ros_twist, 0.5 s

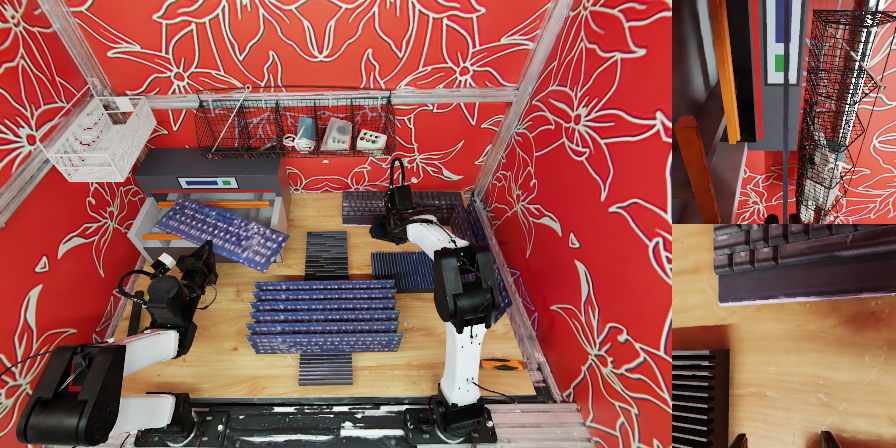R 503 -181 86, 51 31 -80, 0 -93 -36, 36. L 375 275 201, 99 -12 3, -3 2 100, 2. Camera -125 -60 873, 64 1 -76, -1 -100 -2

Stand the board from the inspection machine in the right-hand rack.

right_twist: {linear: {x: -0.083, y: 0.027, z: 0.100}, angular: {x: 0.64, y: 0.05, z: 0.10}}
right_gripper: {position: 0.037}
left_twist: {linear: {x: -0.047, y: -0.105, z: 0.068}, angular: {x: 0.03, y: -0.09, z: -0.67}}
left_gripper: {position: 0.000}
